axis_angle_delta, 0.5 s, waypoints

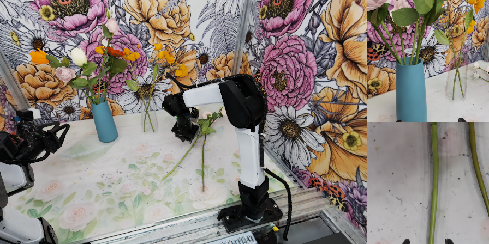R 346 -172 77, 22 -18 -96, -66 -75 -1, 29. L 338 286 244, 82 -57 8, -57 -82 2, 45. Camera -284 7 633, 80 -20 -57, -25 -97 0

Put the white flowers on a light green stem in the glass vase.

right position: 0.0 -0.8 0.1; rotation: 0.14 0.81 -0.57 3.2; gripper: 3.0
left position: 0.0 0.0 0.0; rotation: 0.98 -0.12 0.17 0.1; gripper: 4.5
